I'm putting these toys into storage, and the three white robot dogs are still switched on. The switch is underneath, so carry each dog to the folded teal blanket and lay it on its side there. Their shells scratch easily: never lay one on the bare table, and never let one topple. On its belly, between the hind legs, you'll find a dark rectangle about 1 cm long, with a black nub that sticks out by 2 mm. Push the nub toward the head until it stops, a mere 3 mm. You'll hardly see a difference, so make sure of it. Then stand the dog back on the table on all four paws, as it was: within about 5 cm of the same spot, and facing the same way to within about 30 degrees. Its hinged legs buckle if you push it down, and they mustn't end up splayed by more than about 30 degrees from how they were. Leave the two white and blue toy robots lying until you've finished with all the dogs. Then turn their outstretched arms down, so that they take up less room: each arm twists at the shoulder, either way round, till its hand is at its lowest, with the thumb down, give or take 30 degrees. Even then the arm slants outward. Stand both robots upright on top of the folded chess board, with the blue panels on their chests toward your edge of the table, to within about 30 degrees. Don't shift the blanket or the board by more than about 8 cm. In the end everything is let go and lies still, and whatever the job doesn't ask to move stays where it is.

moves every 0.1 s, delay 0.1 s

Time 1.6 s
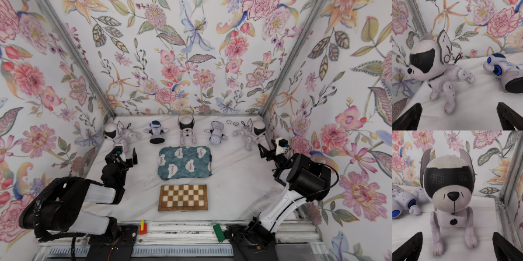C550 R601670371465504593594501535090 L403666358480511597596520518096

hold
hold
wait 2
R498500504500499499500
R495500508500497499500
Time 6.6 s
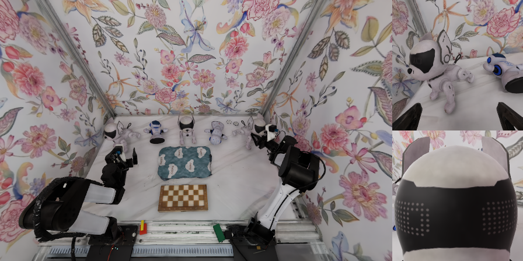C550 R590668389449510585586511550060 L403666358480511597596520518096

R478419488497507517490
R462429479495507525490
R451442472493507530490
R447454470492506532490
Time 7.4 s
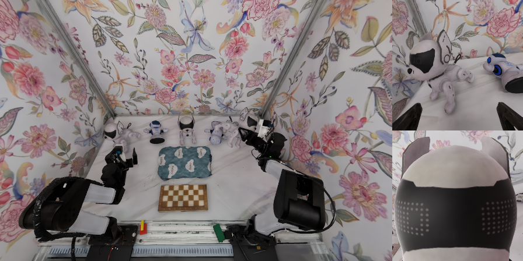C550 R561647375452511587569566530060 L403666358480511597596520518096

R453467473495503530490
R453475475494502529490
R453481476492502529490
R452486478491501529490 L505501498500501498500
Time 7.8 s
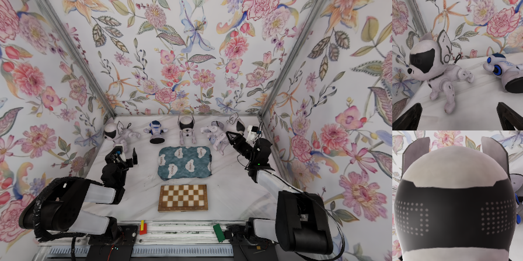C550 R539648364446514583544589514060 L403666358480511597596520518096

R452489480491502529490 L510501496499503497500
R450491485492502528490 L524504491498507496500
R449492490493502527490 L537505486496510494500
R449494499497502524490 L548506483495513493500
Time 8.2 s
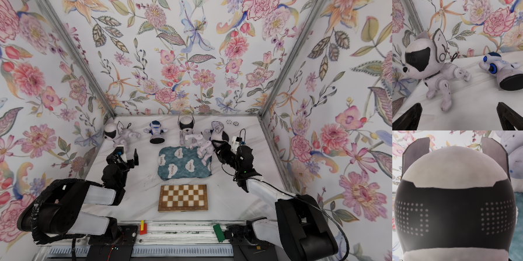C550 R522656356441521578525596493060 L407667356484513598597519513096

R450499507499503522490 L549508481494514493500
R461502511504503518490 L549512480492514494500
R470497515510502515490 L548516479491514495500
R484486517517502513490 L548516479491514496500
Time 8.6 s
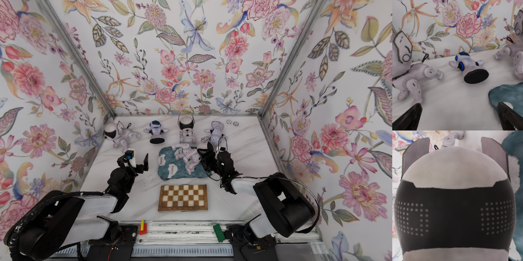C550 R504676353437532570516594471060 L427668350507518598599512491096

R491478517521502511490 L547516478491514496500
R496483513520502508490 L546515477492514496500
R499491511518502506490 L546513477493513496500
R501496509515503505490 L546512477493513496500
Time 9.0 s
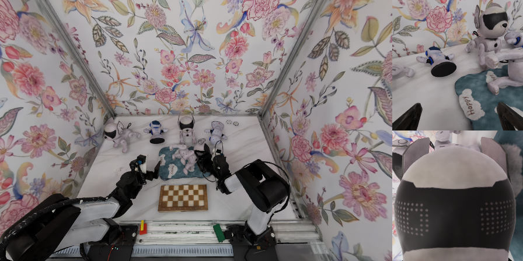C550 R501678355435523572510597478060 L443671344524524594596509474096

R503500506513503503490 L546512478493513496500
R504502505510503501490 L547513482494512497500
R505505504508503500490 L550511485495512497500
R506506503507503499490 L551508494497510496500
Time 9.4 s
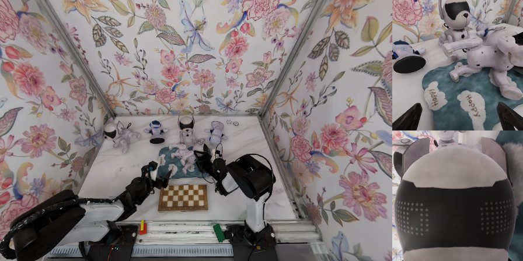C550 R500681356434514573504599485060 L461679335542533585589505454096

R506506503506503498490 L551503501500508495500
R506505503505503497490 L545501513502505494500
R506504503504503497490 L540499520503502494500
R506504503503503497515 L532497526503500494500
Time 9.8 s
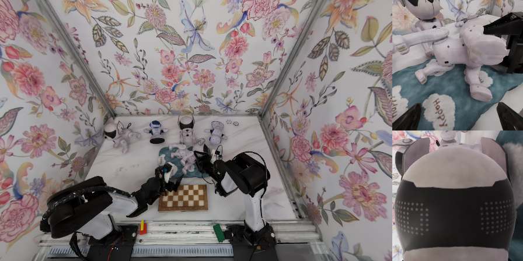C550 R500681356433512574503599487060 L474684335548536580585504447096

R506504503503503497515 L529496527503500495500
R506504503503503496513 L521496522503500495500
R505502502503502497500 L516497516502500496500
R504500502503502498500 L507497510502499497500
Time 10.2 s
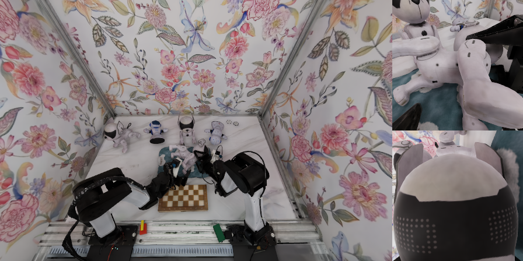C550 R500682357435513575505599488073 L483685342550534580584502447096

R503499501 L504495508502499497500
R503498501 L502495506502499497500
R502498500 L502495506
R502499500 L502495506
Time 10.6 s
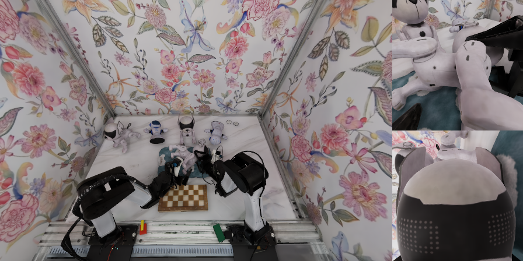C550 R501683357436513576506599489073 L484685343550533580585502447096

L502495506
L501496504
L501497502
hold
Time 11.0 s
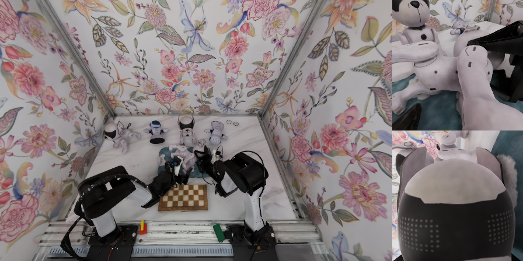C550 R501683357436512576506599489073 L484684344550531581585502447096

hold
hold
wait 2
R499499495 L501504502499499500500
R498499491 L502508505499498501500
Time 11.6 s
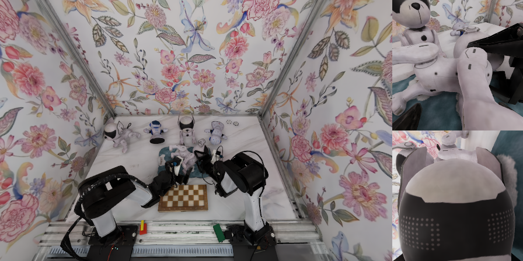C550 R501682357436512576506599490073 L484684344550531581585501447096

R498499493 L504510508500497501500
R498500495 L505509510500496500500
R497500497499499500489 L505505511501497500500
R497499498499499500489 L505501511
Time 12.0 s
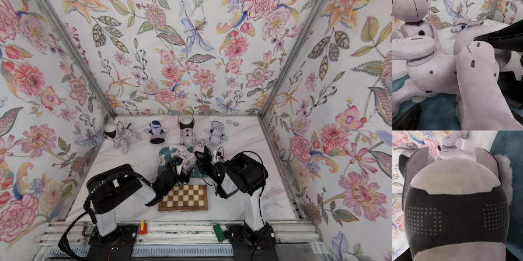C550 R502683355436512576506599490069 L486688347548532582586501449096

R497499498499499500460 L504498509
R497499499499499500460 L502497508
R498500500499500500460 L501499505
R498500500499500500460 L500501503
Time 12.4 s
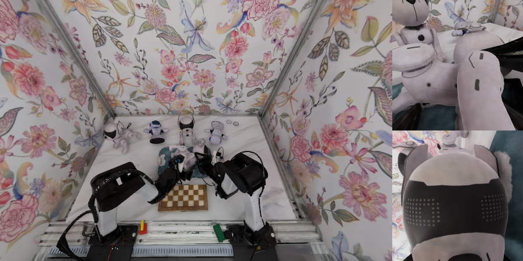C550 R501682355436511576506599490059 L488686350547530583587500450096

R498499500500499500460 L500502501
L500503501
L500503501
L501503500
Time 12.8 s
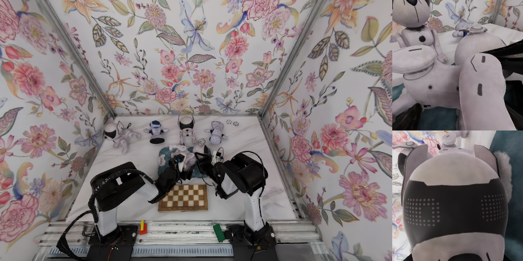C550 R501682355436512576506599490059 L488686350547530583587500451096

L501503500
L501502500
L501502500
hold
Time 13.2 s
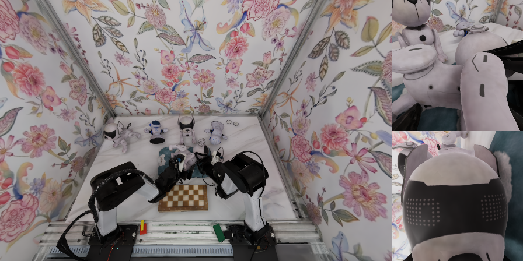C550 R501682355436512576506599489059 L488686350546530583587501451096

hold
hold
L500500499500500500488
L500500499500500500488
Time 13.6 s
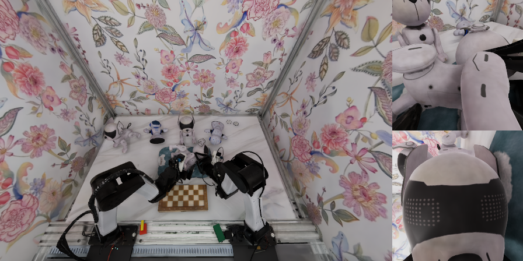C550 R501682355436512576506599489059 L488687351546531583587501451094

L500500499500500500493
hold
hold
hold
L499499500500500500486
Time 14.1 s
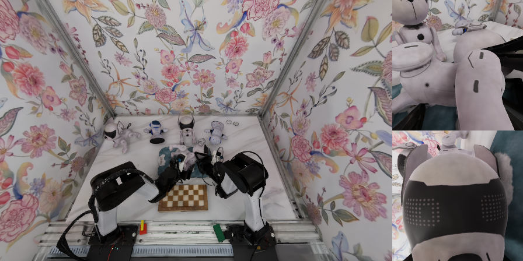C550 R501682356436512576506599489059 L488687350547531583587501450086

L500499500500500500486
R500500498 L499499500500499500490
L499499500500499500490
L499499501500499500490
hold
R500500498
L499499500500499500515
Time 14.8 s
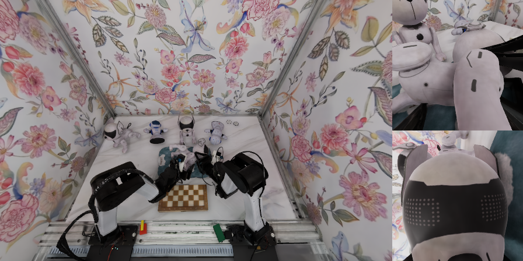C550 R501682356436512576506599489059 L488687350547531582587501450083

L499499500500499500515
L499499500500500500511
hold
L502498499
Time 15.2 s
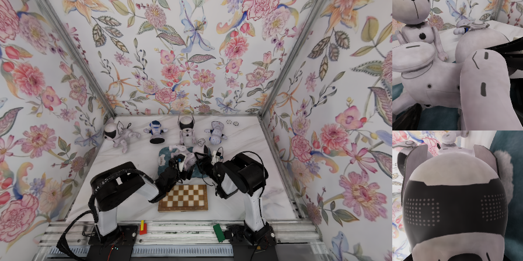C550 R501682355436512576506599490059 L487687350546532583587502451096

L502498499
L500497495
L497496491
L492493483
L487491476
L488490477
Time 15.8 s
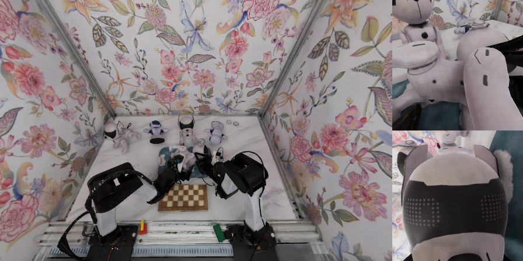C550 R501682355436512576506599490059 L485686348546532583587502451096

L492492481
L495496489
L496500493
L497501496
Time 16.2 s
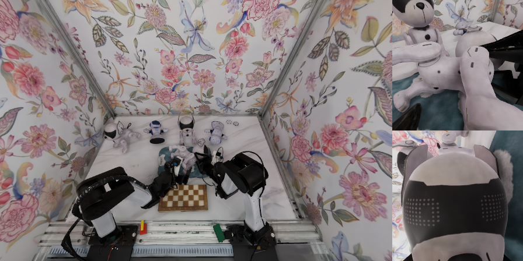C550 R501682355436512576506599490059 L483684344547531583587502450096

L498500496
L498500496
L498500496
L499500497
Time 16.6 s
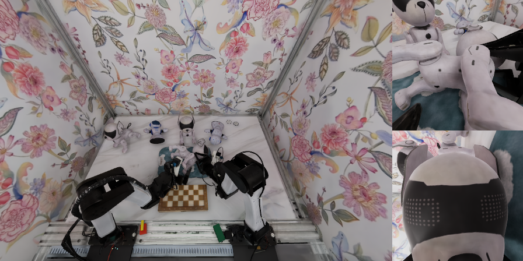C550 R501682355435512575506599490059 L483684343546532583587502451096

hold
hold
hold
hold
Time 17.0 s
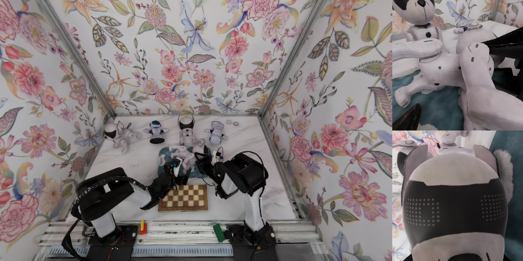C550 R501682355435512575506599490059 L482684343546532583587502451096

L495496496501498499500
L490494492501496499500
L483490480501497499500
L478486472
R500494501 L473486474500499500500
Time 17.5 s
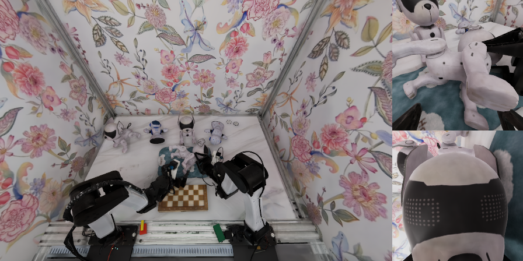C550 R501682355435512575506599490059 L478681336546530584588501452096

R500489501 L470488481499500501500
R500474500 L471495492498499503500
R500460500 L475503498497499505500
R500445499503500499490 L484511502496499506500
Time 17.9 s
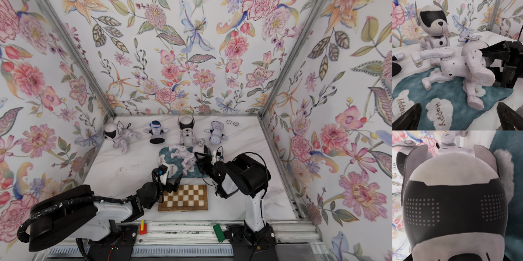C550 R501680354436515575508599486059 L470673331546525585588498453096

R500435500506499499490 L492515501496500506500
R510434499511498495490 L497515499496502506500
R520437498515497491490 L498513500497501505500
R538442502520499486490 L498512500497501505500
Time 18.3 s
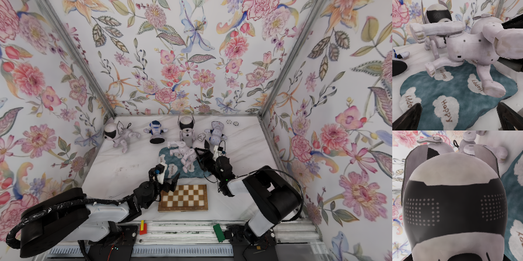C550 R503664352433514573512599493059 L469674331545527585588499453096

R552446505524502483490 L498511500497501505500
R560454509526505481490 L498510500498501504500
R562461509527506479490 L498507500498501503500
R560467512527506476490 L499505500
